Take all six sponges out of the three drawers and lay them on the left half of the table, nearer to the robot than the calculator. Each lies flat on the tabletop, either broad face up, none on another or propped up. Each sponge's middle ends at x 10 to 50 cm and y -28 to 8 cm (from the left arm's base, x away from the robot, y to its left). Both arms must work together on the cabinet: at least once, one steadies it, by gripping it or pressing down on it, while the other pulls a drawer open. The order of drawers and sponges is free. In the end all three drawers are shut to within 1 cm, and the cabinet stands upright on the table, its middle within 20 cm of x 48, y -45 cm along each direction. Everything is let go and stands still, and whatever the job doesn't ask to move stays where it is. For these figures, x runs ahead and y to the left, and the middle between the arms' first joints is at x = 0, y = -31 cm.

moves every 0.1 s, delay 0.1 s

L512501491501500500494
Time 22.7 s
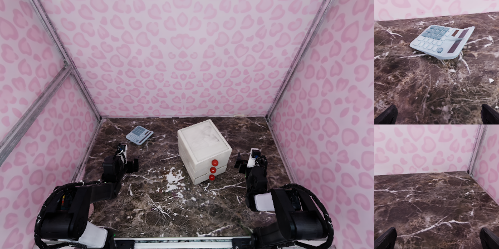C549 R577695368515518597599497485094 L421707371502548588600503496093

L524501482501500500494
L533501474502499500491
L524494481504497499494
L520492483505495498489
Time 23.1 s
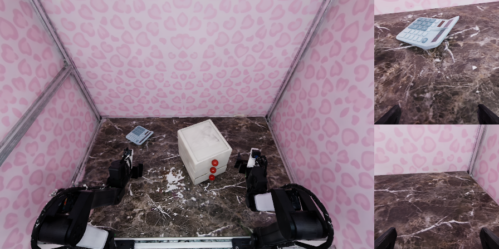C549 R577695368515518597599497485094 L432710363506550587599505491083

L521492482506494498489
L526494477506494498493
L520493482505494498500
L517492484506492498489
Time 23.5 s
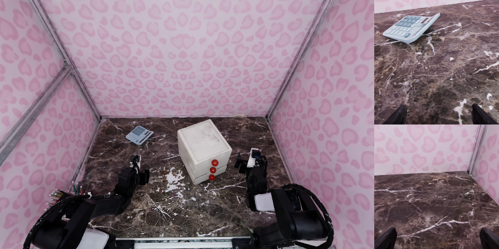C549 R577695368515518597599497485094 L441710357506548587599505490072

L518492482506492497494
L524495476505493498493
L516495481505493497500
L514495483505491497494
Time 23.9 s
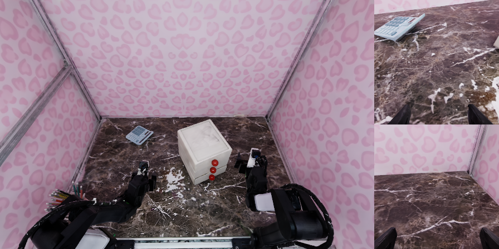C549 R577695368515518597599497485094 L453709350507545589599505489061

L515498480504491498489
L522499475503492499490
L515501481502492499495
L514501483502491499489
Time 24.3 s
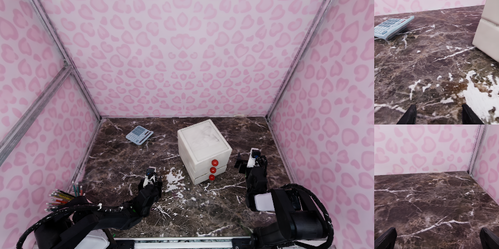C549 R577695368515518597599497485094 L462709342508542590599504490050

L517500483503490499494
L525500478503492500494
L518500483503492500500
L515500485503491500494
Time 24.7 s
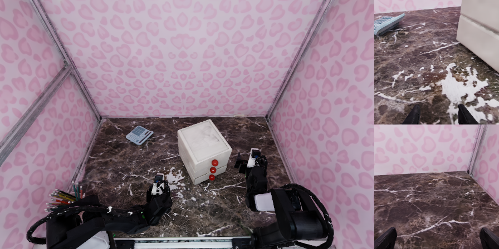C549 R577695368515518597599497485094 L471709336507541591600503492041

L517502483503491500489
L525502480503492501490
L519501484503493501495
L517502489504493502489
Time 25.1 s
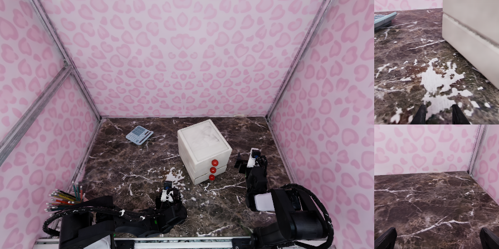C549 R577695368515518597599497485094 L482709330505540592600501494029

L518504491504493502494
L527504491504494503494
L523502491504495502500
L522501499505494502494
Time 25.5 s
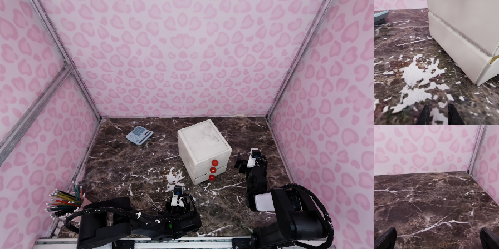C549 R577695368515518597599497485094 L494710327504538592600500496019

L522503505505494503491
L528504509505495503493
L523503507504496503500
L519502507504497503500
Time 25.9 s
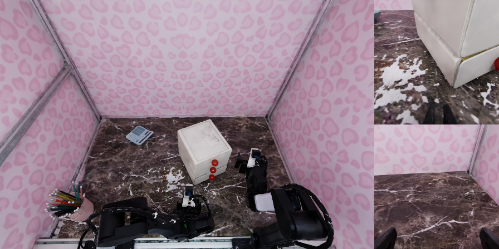C549 R577695368515518597599497485094 L503711328501536593600499499010

L515502507504497504500
L514503508504497504500
L511502508504497505500
L508502507504498505500
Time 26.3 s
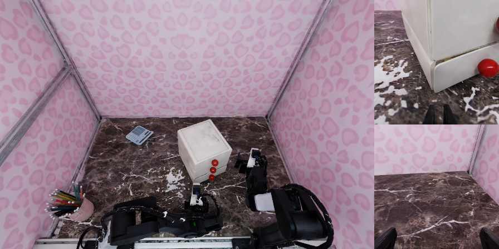C549 R577695368515518597599497485094 L511712330501535594600497500010

L505501506504498505500
L503502506503498506500
L504501506503498505500
L504500506503498505500
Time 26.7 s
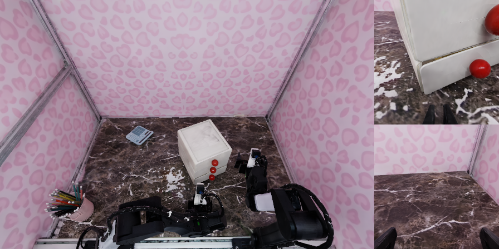C549 R577695368515518597599497485094 L515713331501534594600497500010

L502502507503497505500
L500502506503497505500
L497503505503497506500
L494502504503498506500
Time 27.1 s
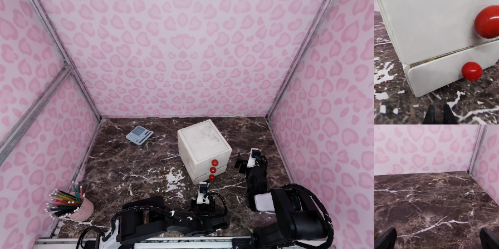C549 R577695368515518597599497485094 L517713332501534594600497500010

L494502504503498506500
L494502503503498505500
L493502504503497505500
L494502503502498504500
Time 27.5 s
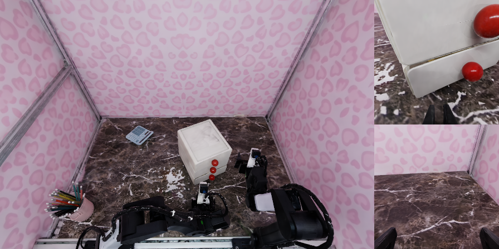C549 R577695368515518597599497485094 L517713332500533594600499500010

L496500502501498503500
L499499501
hold
hold
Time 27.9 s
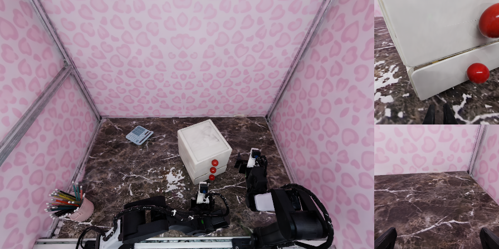C549 R577695368515518597599497485094 L516713333498531595600502502010

hold
hold
hold
hold
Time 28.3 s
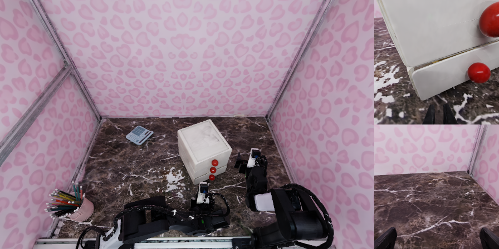C549 R577695368515518597599497485094 L516713333497531595600503502010

hold
R497489501498496499494 L498500511
R495478503496492499494 L496499522
R492464505494488498489 L493500527
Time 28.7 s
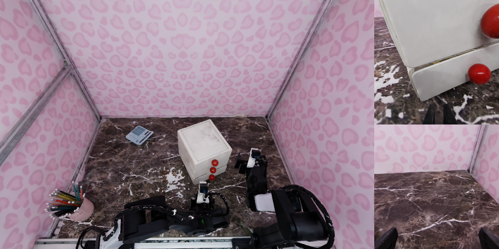C549 R576693368513520597599497488089 L515712336496531595600501504010

R490459508493485497489 L491502526
R487467507488483496489 L493502520499504501500
R485477504483481496489 L493500518499505500500
R487491501484485497489 L494498515499504499500
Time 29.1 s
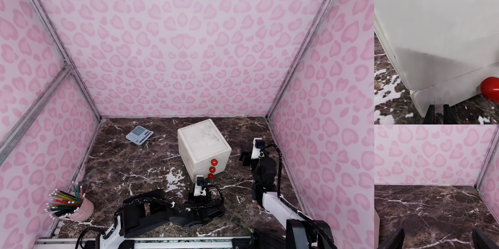C549 R575676371502518598600495499075 L512714342495531595600503504010

R486488500485484497489 L491495519499503499500
R484483501485483496489 L490492521499502498500
R486477502488484497489 L491491519500502498500
R481470505489483497489 L490490522500502497500
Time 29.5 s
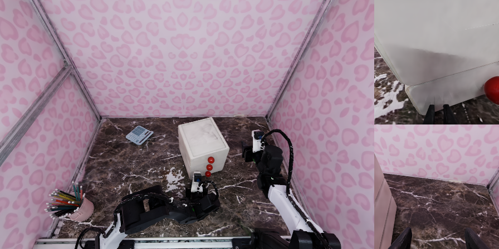C549 R571667373487530594598492516056 L508716348494532595600505504010

R477476505487481496489 L490489522500503497500
R477484506487482497489 L492488520500504497500
R472488508487482497489 L492486522501504496500
R466492509487481497489 L494485523501504496500
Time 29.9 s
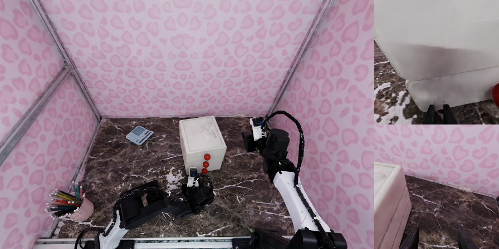C549 R566658377474539589594491531040 L503717354494533594600506505010

R465493510488483497489 L496485521501504496500
R461495512490483497489 L496484522501503496500
R460499513490484497489 L495485522502504496500
R462501513491485497489 L496485520502504495500
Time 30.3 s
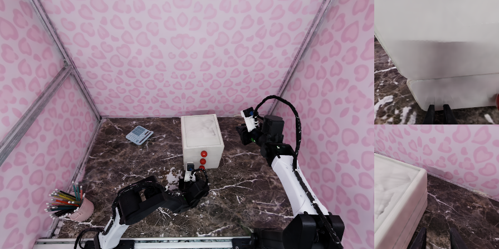C549 R557656382463547580589492545026 L500717359493533594600506505010

R461502515491486497489 L497485519502504495500
R461502515492486497490 L499486518502504496500
R463500514493487498494 L500487516502504496500
R462502514493486498500 L505485501500501496510
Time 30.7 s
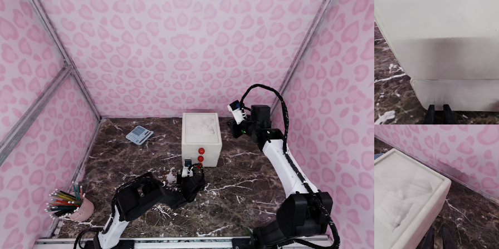C549 R545656389455554571582494557010 L497716364494533594600506505010

R461503514493486498500 L509484487498499496510
R463501514493487498500 L512483479497498496506
R461503514493486498500 L519479475498497495518
R461504513492486498500 L522478476499496495517
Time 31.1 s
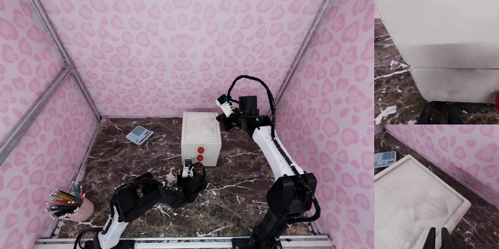C549 R533656396447559561573496568008 L499716361492537593600506506028

R463504512492487498500 L521481479499495495509
R470510505492489498500 L520485483499496497518
R480514498493492498500 L517490488499497498518
R487514495494494499500 L515495491499498500510
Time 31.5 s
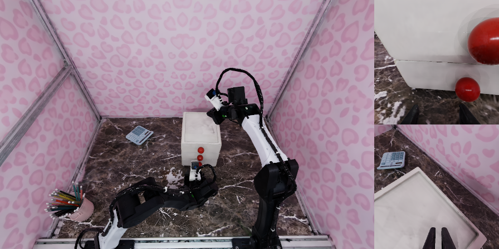C549 R524657402443562553567497574008 L507711356491538592600502509049

R489510497496495500500 L513501492
R488506499498495500500 L510504493
R488505499498495500500 L509502493
R488504499499495500500 L509500494
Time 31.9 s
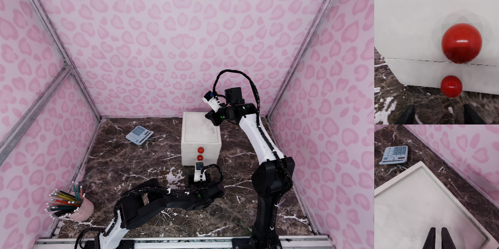C549 R522660402443565550565499576008 L512711355489538592599502511054

R489504499499496501500 L510498495
R490504499498496501500 L511499495
R489504500498496501500 L511499495
R490504500499496501500 L507499496
